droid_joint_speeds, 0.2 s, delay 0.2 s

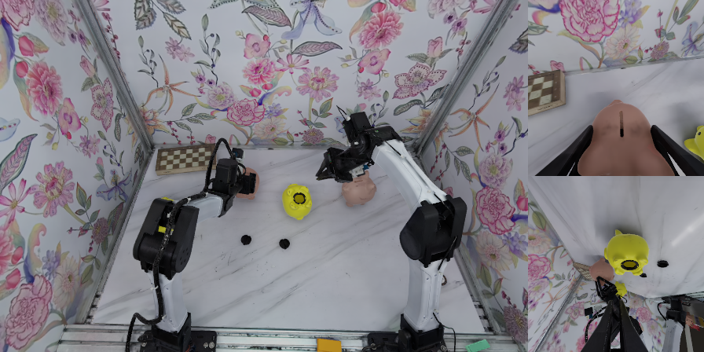R joints 15 120 119 -68 -30 98, 433 -95 195, 16 56 -81, -94 -15 -29, 8. L joints -17 111 64 16 0 -5, 513 153 105, 83 -25 -50, -25 -97 6, 76. Camera -136 62 884, 64 2 -77, 1 -100 -1

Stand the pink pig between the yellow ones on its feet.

[0.00, 0.00, 0.00, -0.01, -0.01, -0.02, 0.92, -0.01, 0.06, -0.04, 0.08, -0.01, 0.00, 0.63]
